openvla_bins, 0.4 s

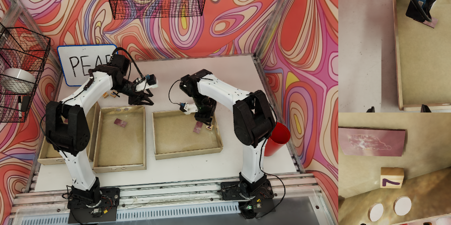R 178 27 889, 38 54 75, 34 -84 43, 47. L -82 -57 872, 72 33 61, 6 85 -52, 39. Camera 870, -2 -51 -86

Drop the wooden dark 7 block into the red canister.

128 128 128 128 128 128 122 128 128 128 128 128 128 103
